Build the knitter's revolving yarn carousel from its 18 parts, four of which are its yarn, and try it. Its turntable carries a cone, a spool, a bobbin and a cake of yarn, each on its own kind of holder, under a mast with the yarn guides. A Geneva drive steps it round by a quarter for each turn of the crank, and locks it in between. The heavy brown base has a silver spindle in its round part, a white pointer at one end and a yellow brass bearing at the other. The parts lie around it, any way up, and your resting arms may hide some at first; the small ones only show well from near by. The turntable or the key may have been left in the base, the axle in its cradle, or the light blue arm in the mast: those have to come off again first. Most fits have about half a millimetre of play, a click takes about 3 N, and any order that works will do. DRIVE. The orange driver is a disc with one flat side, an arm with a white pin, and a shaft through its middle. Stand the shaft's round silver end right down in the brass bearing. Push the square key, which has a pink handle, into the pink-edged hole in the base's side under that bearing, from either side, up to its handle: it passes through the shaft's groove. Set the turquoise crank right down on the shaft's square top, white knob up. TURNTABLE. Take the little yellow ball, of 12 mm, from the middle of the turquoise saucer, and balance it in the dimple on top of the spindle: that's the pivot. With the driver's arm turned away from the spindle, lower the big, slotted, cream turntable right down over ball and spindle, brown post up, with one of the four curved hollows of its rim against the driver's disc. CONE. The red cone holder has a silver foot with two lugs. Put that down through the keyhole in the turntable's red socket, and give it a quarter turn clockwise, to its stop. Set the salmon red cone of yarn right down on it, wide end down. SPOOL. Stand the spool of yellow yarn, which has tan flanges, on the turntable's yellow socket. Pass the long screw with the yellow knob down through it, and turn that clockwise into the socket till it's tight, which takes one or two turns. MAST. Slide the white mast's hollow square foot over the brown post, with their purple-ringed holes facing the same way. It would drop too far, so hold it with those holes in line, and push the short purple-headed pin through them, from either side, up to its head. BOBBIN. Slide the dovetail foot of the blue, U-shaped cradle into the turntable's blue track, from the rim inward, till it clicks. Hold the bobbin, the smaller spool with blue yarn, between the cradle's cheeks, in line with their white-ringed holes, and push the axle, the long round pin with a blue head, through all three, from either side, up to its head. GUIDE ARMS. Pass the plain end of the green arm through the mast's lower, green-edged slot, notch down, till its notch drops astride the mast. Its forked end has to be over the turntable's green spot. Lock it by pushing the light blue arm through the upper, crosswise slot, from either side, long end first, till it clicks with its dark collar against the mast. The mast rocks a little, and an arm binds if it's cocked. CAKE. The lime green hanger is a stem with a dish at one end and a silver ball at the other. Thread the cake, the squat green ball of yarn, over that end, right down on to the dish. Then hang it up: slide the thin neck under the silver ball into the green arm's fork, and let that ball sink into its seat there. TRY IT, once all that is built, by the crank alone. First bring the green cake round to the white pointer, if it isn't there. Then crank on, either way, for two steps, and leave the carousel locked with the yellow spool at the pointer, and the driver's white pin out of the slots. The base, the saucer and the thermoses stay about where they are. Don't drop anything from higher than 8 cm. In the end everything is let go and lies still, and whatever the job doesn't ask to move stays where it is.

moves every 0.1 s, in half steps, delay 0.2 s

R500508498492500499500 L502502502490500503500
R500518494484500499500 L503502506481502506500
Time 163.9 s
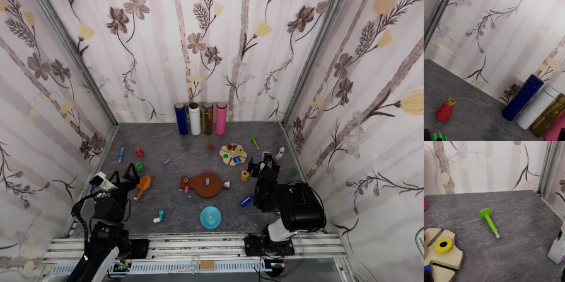C550 R560686376515516597599493485100 L406668346487493599584446507101

R499500488480500498500 L509474509469504513500
R499476484480500498500 L515444509464508519500
R497442466482500499500 L522432504456512524500
R496428448480502498500 L526446498450516528500
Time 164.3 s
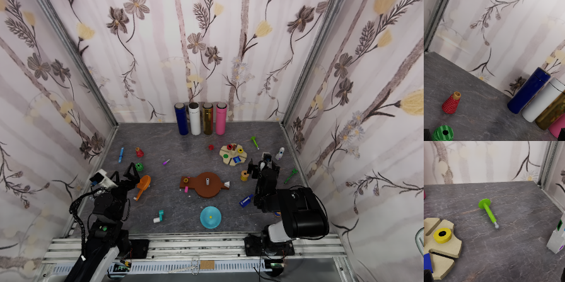C550 R561687374516523596599492486100 L406666347487502599585449512101

R494444433476500498500 L523474490448516528500
R496466429470500499500 L519492484450516526500
R498488430466500499500 L516498479454514524500
R498510450468500499500 L513504483466512517500
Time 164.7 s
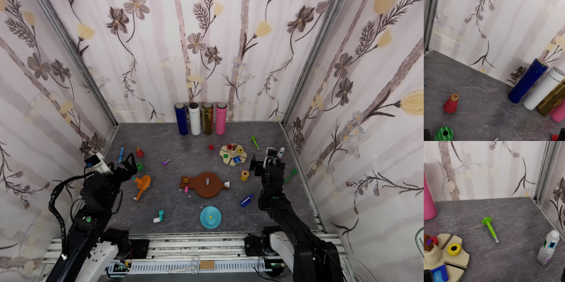C550 R559668367514520597599493487100 L409652347491519598590460516101

R492492457468498501500 L512494479470512518500
R485470463466496503500 L510488473468514517500
R479444460467494505500 L512470471468516517500
R478434456467492505500 L513464465468518519500
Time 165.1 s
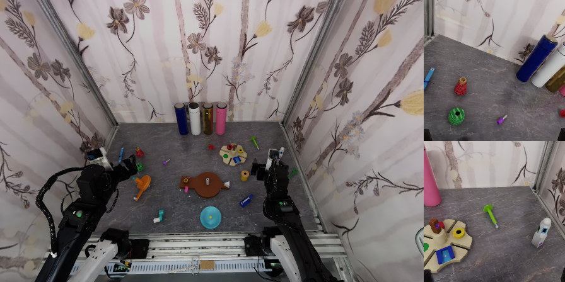C550 R558664360513532594599492489100 L410650344494536593594471518101

R476446450461492507500 L514472457464518519500
R476458450457490506500 L512482455464518519500
R477464442455490506500 L508482451464518519500
R480472432452490504500 L506484446464518519500
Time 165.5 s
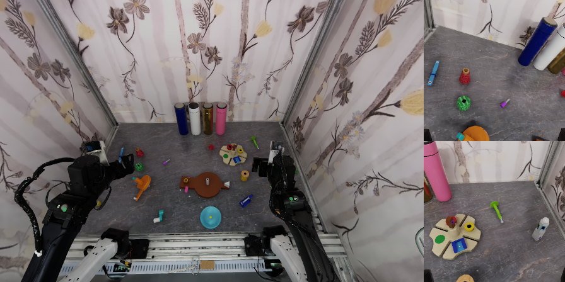C550 R555649355508542590600494494100 L411642340496549587597480515101

R482472424453490504500 L506482446466518517500
R485466418457492504500 L506478446471518516500
R489466415459494505500 L504478448473516514500
R491470415462494503500 L504478450475516514500
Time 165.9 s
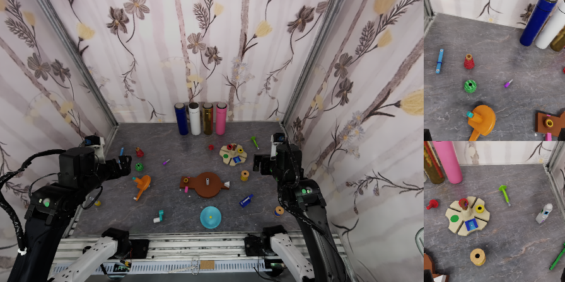C550 R552639348503557582600496500100 L411636334498561579599489511101

R494482431468494501500 L503484460479514510500
R497488442474496502500 L501490462481512510500
R496488450480496502500 L501492466483512509500
R496482457486496503500 L501488468487510507500
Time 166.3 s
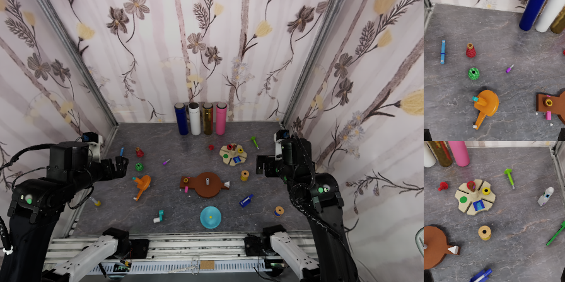C550 R551632339499568574600498503100 L412631329499568573600495506101

R495478465490496503500 L502488474490510505500
R496482472492496501500 L502492476492508505500
R496486478494496501500 L502492480494508505500
R496488480494496501500 L501492482494508505500
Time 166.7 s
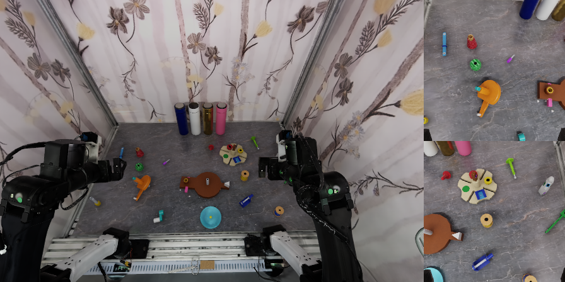C550 R551628334498572570600499504100 L411629325500573569600497503101

R498488482494498501500 L501490484496506504500
R496484482 L501490486496506504500
R497486484 L501492486496506504500
R497492488 L503494490498506502500
